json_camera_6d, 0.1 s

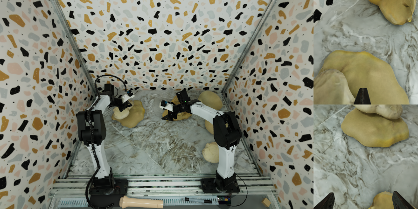R 49 62 930, -76 28 58, 11 -83 55, 76. L -186 4 959, 63 16 76, 46 71 -53, 0. Camera 878, 2 -64 -77
{"right": {"position": [0.049, 0.062, 0.930], "rotation": [-0.637, -0.487, -0.598, 0.113, -0.826, 0.552], "gripper": 0.076}, "left": {"position": [-0.186, 0.004, 0.959], "rotation": [0.626, -0.681, -0.379, 0.456, 0.714, -0.531], "gripper": 0.000}}

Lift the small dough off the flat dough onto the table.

{"right": {"position": [-0.026, 0.026, 0.950], "rotation": [-0.493, -0.562, -0.664, 0.108, -0.797, 0.595], "gripper": 0.076}, "left": {"position": [-0.258, -0.013, 0.987], "rotation": [0.616, -0.739, -0.272, 0.557, 0.653, -0.513], "gripper": 0.000}}
